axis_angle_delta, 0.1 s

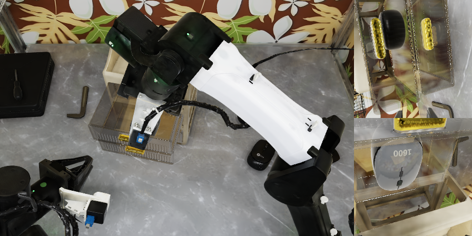R 270 62 287, 40 26 -88, 16 93 34, 74. L 162 191 201, 78 -50 -38, -32 20 -93, 20. Camera -125 4 779, 57 0 -82, 0 -100 0

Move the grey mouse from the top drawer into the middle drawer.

right position: 0.2 0.2 -1.1; rotation: -0.95 -0.30 0.00 2.9; gripper: 7.4
left gripper: 2.0
